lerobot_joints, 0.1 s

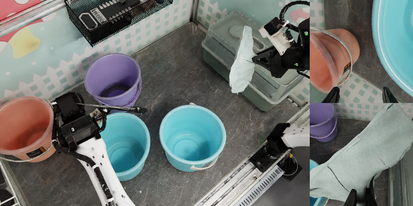R joints 8 56 94 -77 0 0, 216 -274 379, 78 11 -62, 14 -99 0, 9. L joints -8 98 103 -68 -10 72, 405 281 237, 48 12 -87, -85 -21 -49, 46. Camera 7 286 962, 41 -32 -86, -62 -79 0
{"right_j1.pos": 7.9, "right_j2.pos": 56.3, "right_j3.pos": 94.4, "right_j4.pos": -76.7, "right_j5.pos": -0.1, "right_j6.pos": 0.4, "right_grip.pos": 9, "left_j1.pos": -8.4, "left_j2.pos": 97.7, "left_j3.pos": 102.7, "left_j4.pos": -67.6, "left_j5.pos": -10.4, "left_j6.pos": 71.7, "left_grip.pos": 50}

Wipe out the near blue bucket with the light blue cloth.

{"right_j1.pos": 7.9, "right_j2.pos": 56.3, "right_j3.pos": 94.4, "right_j4.pos": -76.7, "right_j5.pos": -0.1, "right_j6.pos": 0.4, "right_grip.pos": 0, "left_j1.pos": -13.2, "left_j2.pos": 91.5, "left_j3.pos": 95.0, "left_j4.pos": -66.2, "left_j5.pos": -12.2, "left_j6.pos": 68.6, "left_grip.pos": 51}
